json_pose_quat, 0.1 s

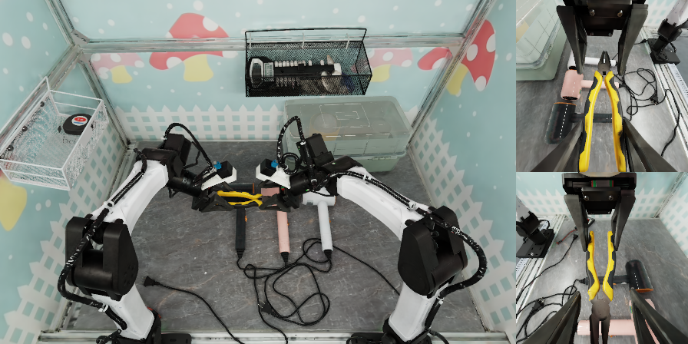R 333 18 215, 0 84 -54, 100 0 0, 60. L 330 115 209, 0 -79 -61, -100 -1 1, 50. Camera -121 32 893, 62 0 -78, 0 -100 0
{"right": {"position": [0.333, 0.018, 0.215], "rotation": [0.338, -0.622, -0.620, -0.338], "gripper": 0.060}, "left": {"position": [0.330, 0.115, 0.209], "rotation": [0.315, 0.640, -0.629, 0.310], "gripper": 0.050}}

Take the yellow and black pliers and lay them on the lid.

{"right": {"position": [0.334, 0.025, 0.211], "rotation": [0.341, -0.623, -0.618, -0.336]}, "left": {"gripper": 0.008}}
